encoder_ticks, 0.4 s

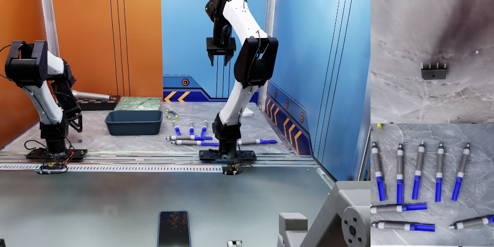R joints 20 56 90 -96 11 18, 156 -279 323, 52 -1 -86, 0 -100 0, 43. L joints 5 56 33 -61 15 -109, 149 275 68, 13 -24 -96, 92 40 3, 54. Camera -976 -165 491, 94 1 -34, 1 -100 0
2280,2683,3077,958,2173,2250,43,2101,2681,2418,1351,2217,807,54

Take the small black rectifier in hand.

2280,2683,3077,958,2173,2250,42,2103,2674,2415,1330,2221,803,54
